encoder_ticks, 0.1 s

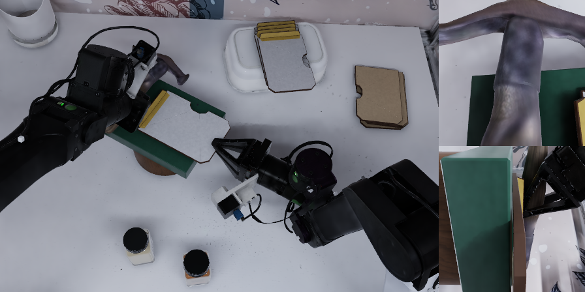R joints 27 114 34 79 -32 -92, 350 -21 126, 49 87 -1, 1 1 100, 5. L joints -20 98 69 -15 -4 14, 444 143 146, 68 -20 -70, -47 -86 -22, 31. Camera -12 4 833, 45 -3 -89, 1 -100 4
2357,3347,2431,2952,1681,1006,5,1815,3165,2837,1873,2007,2208,31

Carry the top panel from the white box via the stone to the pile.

2357,3347,2431,2952,1681,1006,0,1784,3167,2839,1872,2011,2210,1
